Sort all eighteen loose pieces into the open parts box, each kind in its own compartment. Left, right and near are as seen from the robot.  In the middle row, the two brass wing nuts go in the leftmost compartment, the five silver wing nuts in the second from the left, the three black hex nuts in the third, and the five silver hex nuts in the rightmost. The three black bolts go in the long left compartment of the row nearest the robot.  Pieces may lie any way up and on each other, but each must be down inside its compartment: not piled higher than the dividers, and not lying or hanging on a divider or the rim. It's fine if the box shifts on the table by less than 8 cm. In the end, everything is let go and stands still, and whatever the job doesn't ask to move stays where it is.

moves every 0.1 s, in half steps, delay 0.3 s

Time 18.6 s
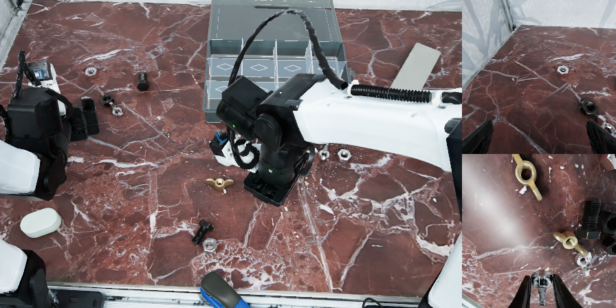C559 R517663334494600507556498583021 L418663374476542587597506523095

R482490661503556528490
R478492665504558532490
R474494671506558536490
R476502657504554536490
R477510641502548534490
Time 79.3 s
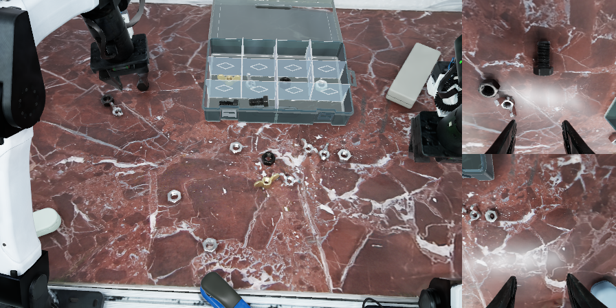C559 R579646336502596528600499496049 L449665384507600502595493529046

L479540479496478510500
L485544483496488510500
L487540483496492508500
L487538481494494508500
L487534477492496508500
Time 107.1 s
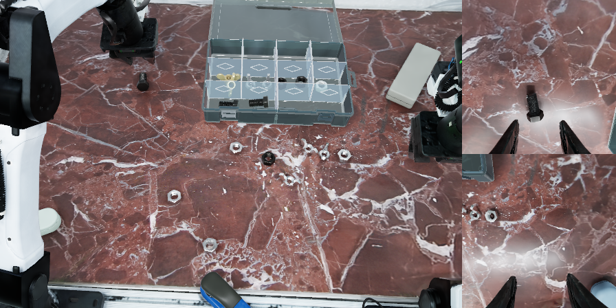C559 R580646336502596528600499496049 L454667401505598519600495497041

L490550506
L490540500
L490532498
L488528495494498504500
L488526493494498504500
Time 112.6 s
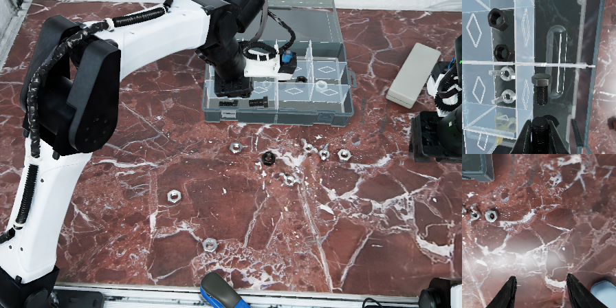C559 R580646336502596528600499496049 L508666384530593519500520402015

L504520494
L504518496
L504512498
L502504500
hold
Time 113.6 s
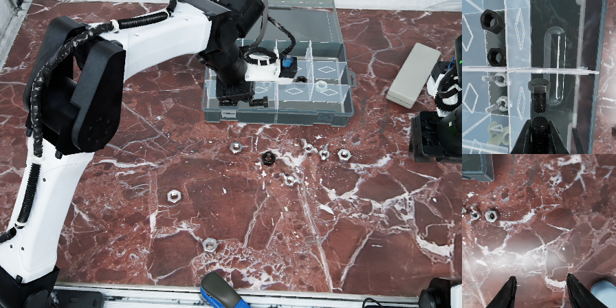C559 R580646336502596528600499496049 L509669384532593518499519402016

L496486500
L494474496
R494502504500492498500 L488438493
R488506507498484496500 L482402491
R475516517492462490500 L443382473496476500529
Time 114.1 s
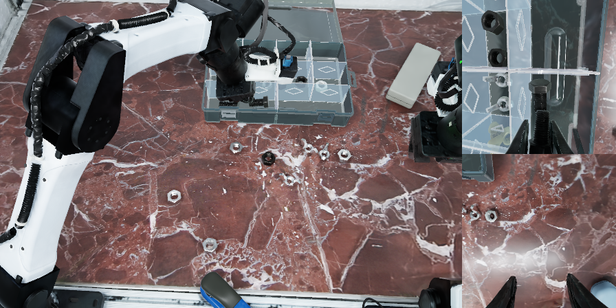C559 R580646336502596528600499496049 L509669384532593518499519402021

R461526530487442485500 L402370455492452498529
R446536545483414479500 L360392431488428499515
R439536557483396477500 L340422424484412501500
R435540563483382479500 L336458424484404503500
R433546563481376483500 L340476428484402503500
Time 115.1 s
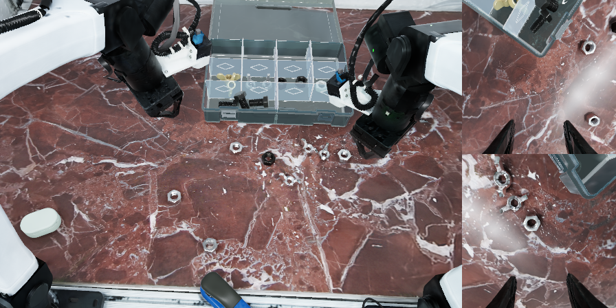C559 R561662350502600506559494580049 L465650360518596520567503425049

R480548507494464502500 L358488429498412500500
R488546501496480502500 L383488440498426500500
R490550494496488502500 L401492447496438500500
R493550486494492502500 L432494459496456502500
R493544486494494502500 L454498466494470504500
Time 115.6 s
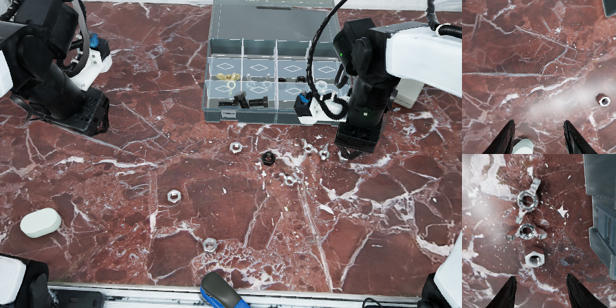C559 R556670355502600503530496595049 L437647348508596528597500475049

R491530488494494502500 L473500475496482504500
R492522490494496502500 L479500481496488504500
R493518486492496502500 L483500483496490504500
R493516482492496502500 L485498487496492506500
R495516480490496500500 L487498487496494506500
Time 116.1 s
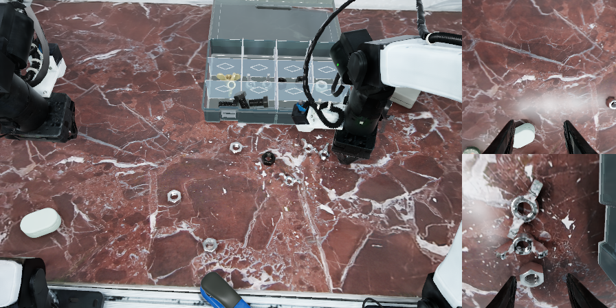C559 R556676356501600504528495596049 L429646344504596529600498493049

R495516480490496500500 L487498487498494506500
R495514482490496500500 L487498489498494506500
R497508484492496500500 L490498490498496504500
R499504488 L492500492
R502500490 L496500496
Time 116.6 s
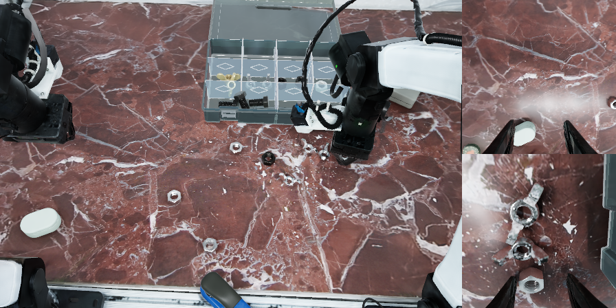C559 R556678355501600503527497596049 L429646343503596529600499495049

R502500494
hold
hold
hold
hold
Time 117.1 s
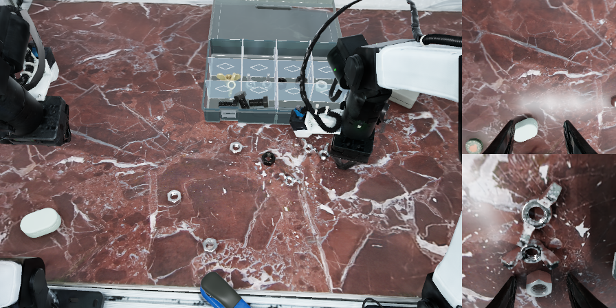C559 R555678354501600500526500597049 L428646342501596527600500496049

hold
R500500502502502500462
R500500502502502500462
R500500502502500500481
R500500502502502500490
R500500502502502500490
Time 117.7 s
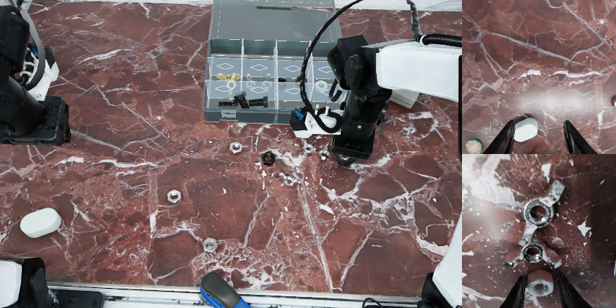C559 R556678353501600500526500597022 L428646342501596527600500496049

R500500502502502500490
R500486502
R500472502
R499434512504510500490
R499396524506520500490
R493366568518556499490
R495354600528588499490
R498384616530616501490
R502424618528630503490
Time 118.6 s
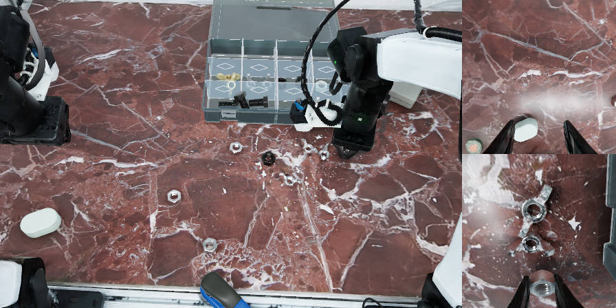C559 R554669358500600501533499594022 L428646342501596527600500496049

R506476616522636509490
R508498618525636513490
R505506612531624515490
R505506610535612516490
R506512588531584513490
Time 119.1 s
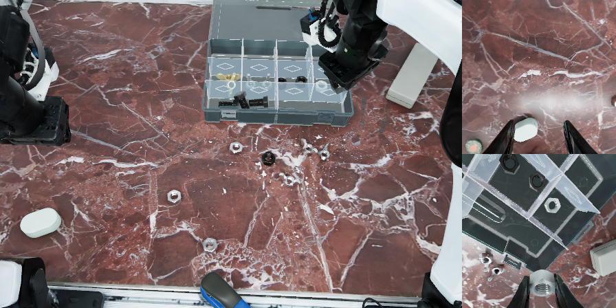C559 R552656382504598518587487548022 L428646342501596527600500496049

R505518572528562509490
R507522552522538505490
R508524542520524503490
R508534532516514499490
R507538530514510499490
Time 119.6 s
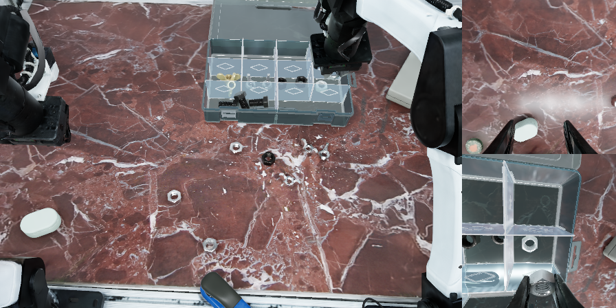C559 R551662393509597525600491501023 L428646342501596527600500496049

R508530532514508499490
R506522532514506499490
R507514526510506498490
R509512520508506498490
R511508515506506498490
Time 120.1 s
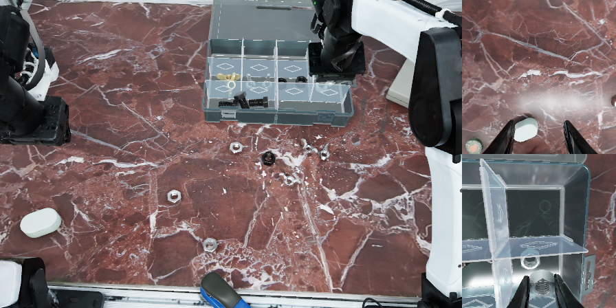C559 R551669394508596528600492497023 L428646342501596527600500496049

R511504513506504496490
R511504512504504496490
R511502512504504496490
R511502512504504496490
R511502512504504496490
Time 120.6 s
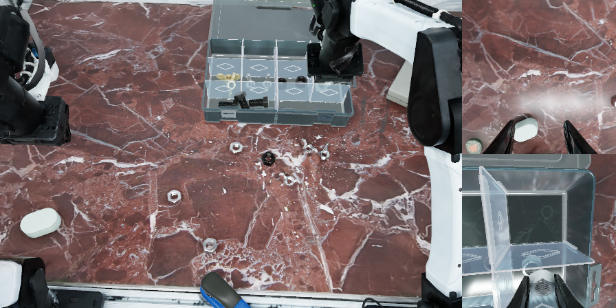C559 R551671395508595529600492496023 L428646342501596527600500496049

R506500510
R504498506
R502496504
R500496504
R500496504
R500496502
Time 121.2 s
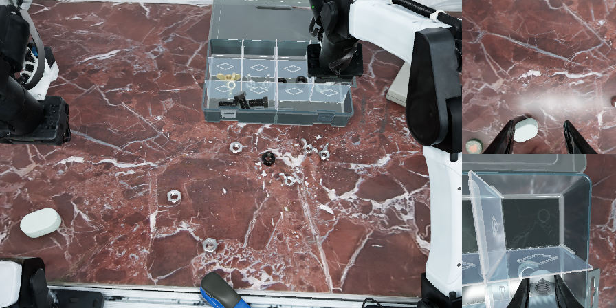C559 R552671396511595530599490495023 L428646342501596528600500496049

R498496502
R498494502
R498494502
R500496502
R500496502
R498496502
R498496502
R498496502
R500496502
hold
hold
R498498500500500502514
R500498500500500502506
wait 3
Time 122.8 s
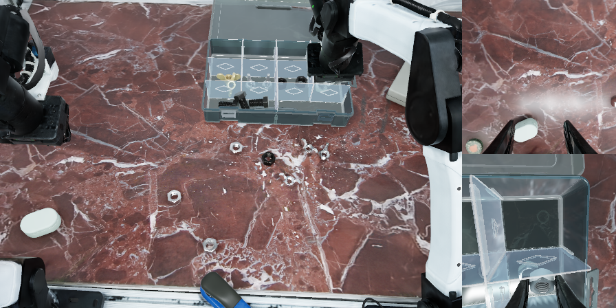C559 R552671397511595530599490495031 L428646342501596528600500496049

hold
hold
R498486498
R498472496
R498434492
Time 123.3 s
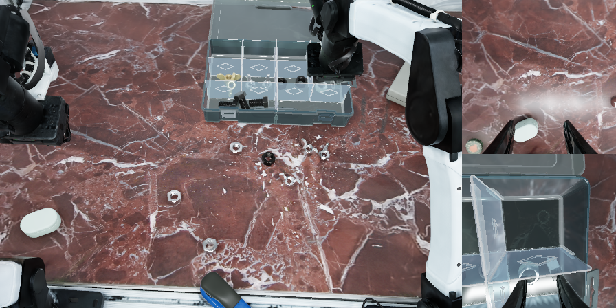C559 R552671397510595530599491495028 L428646342501596528600500496049

R495398486
R477392437492474494518
R459398388481446489518
R440436341471418485510
R429478317465402484500
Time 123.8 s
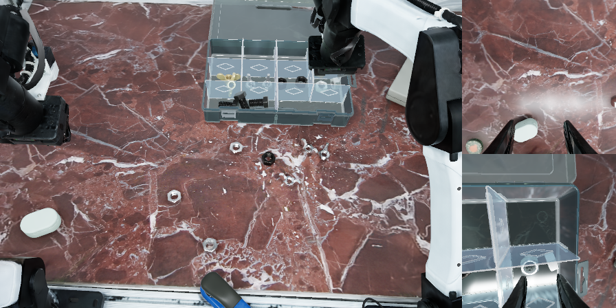C559 R552663396510595529599490496036 L428646342501596528600500496049

R433518311461394486500
R437536319461392488500
R440542337466398494500
R443544349472402499500
R454550378478420503500
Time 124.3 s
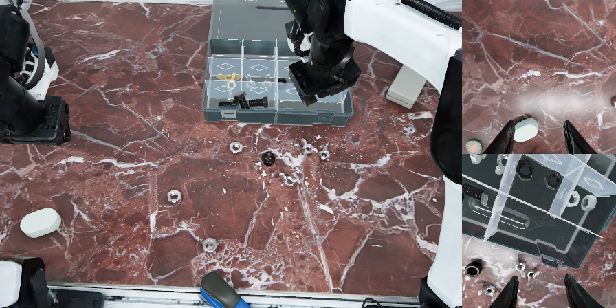C559 R538657364506599515585487551045 L428646342501596528600500496049

R463554406484436507500
R476550449492458508500
R485548475496474508500
R490544490500486506500
R492548492500490504500
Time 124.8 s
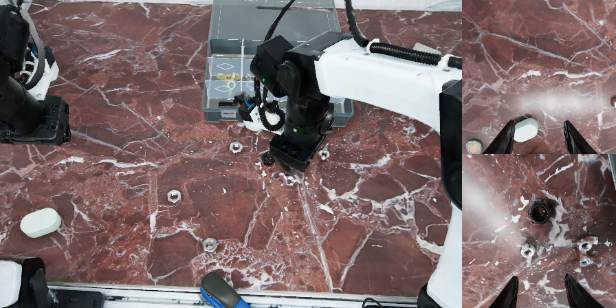C559 R529668341503600501552498585045 L428646342501596528600500496049

R496548490498492502500
R499548486494494500500
R499538484494494498500
R501530484494494498500
R503522482494494498500
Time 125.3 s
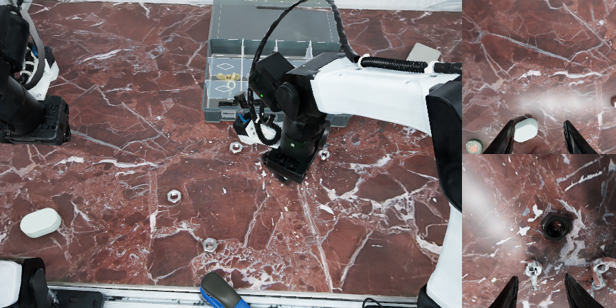C559 R528674342500600504549497587045 L428646342501596528600500496049

R505520480492494498500
R505520478492494496500
R505520478492494496500
R505518480492496496500
R503510486494498498500
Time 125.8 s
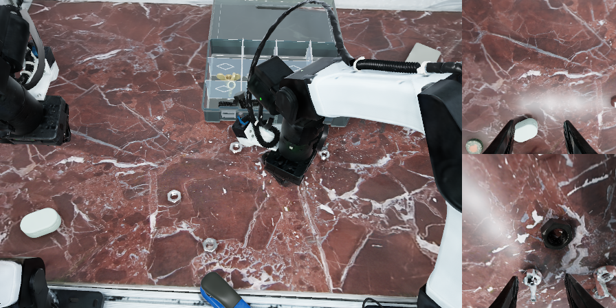C559 R528676342500600504548497588045 L428646342501596528600500496049

R502504494
hold
hold
hold
R502500498500500500464
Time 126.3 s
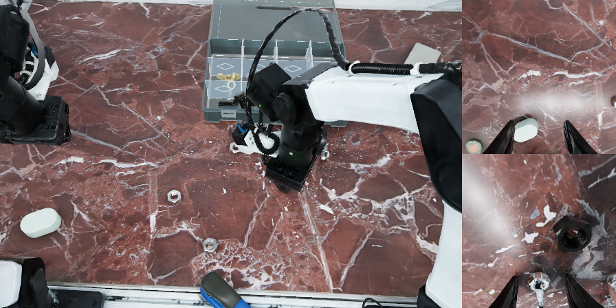C559 R528678340500600501547499589045 L428646342501596528600500496049

R502500498500500500464
R500500500500500500480
R500498500500500500489
R500498500500500500489
R500498500500500500489
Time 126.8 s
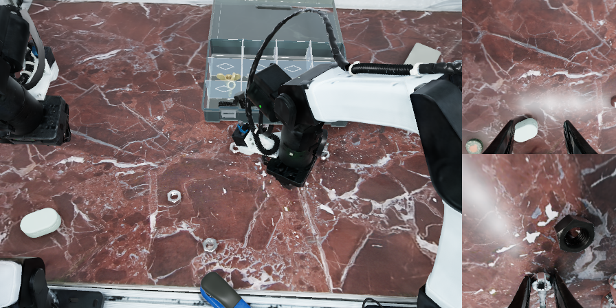C559 R528678340500600501546499589021 L428646342501596528600500496049

R500486500
R500474500
R497444518504510500490
R490414541510520502490
R476394593522548507490
R474392627530570509490
R479410653535590512490
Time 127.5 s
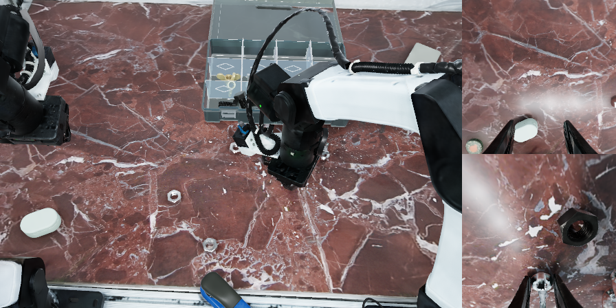C559 R527674341501600500548500588021 L428646342501596528600500496049

R486438661531602513490
R486460663529608519490
R482466669531610525490
R482472663533604528490
R484478657534598530490
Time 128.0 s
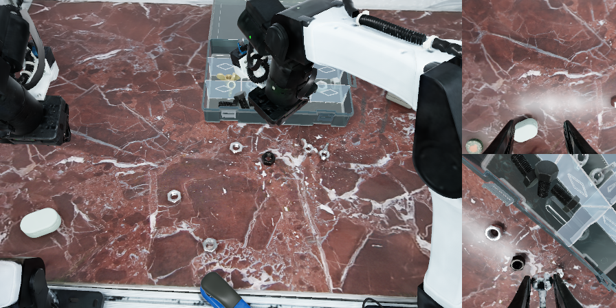C559 R519659368495598519582493556021 L428646342501596528600500496049

R490498625529578527490
R493510600527562523490
R499518568521540517490
R499518554521528511490
R502520544518518509490
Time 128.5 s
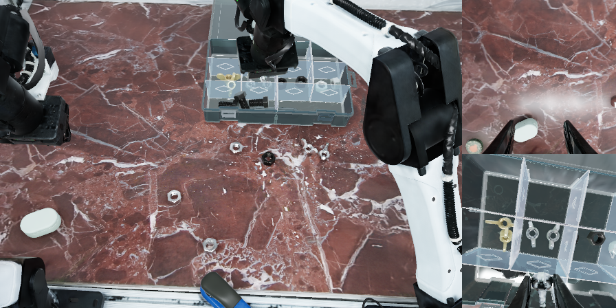C559 R515661391496594533600501509021 L428646342501596528600500496049

R506532536514514505490
R507532530510512504490
R507526524508510502490
R505514524510508502490
R505512520508508502490
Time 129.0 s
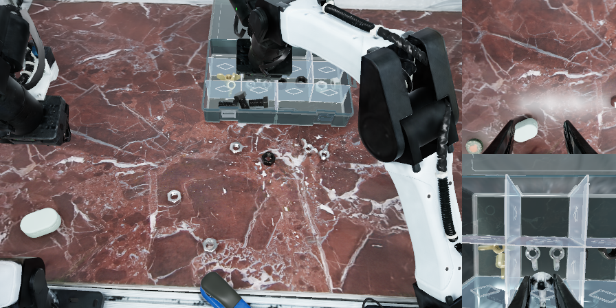C559 R515667395495592538600505501021 L428646342501596528600500496049

R507508518506508502490
R507506514504508500490
R507506512504508500490
R507506514504508500490
R507506514504508500490
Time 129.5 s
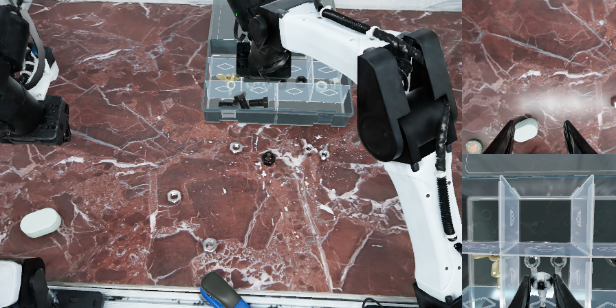C559 R514668396495591540600506500021 L428646342501596528600500496049

R507506512504506500490
R506504510
R506502506
R504500504
R504500502
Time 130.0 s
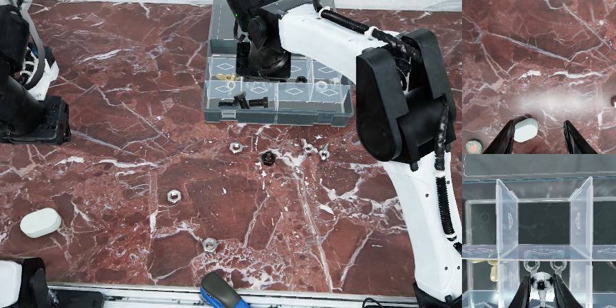C559 R514669397495591542600506498021 L428646342501596528600500496049

hold
hold
hold
hold
hold
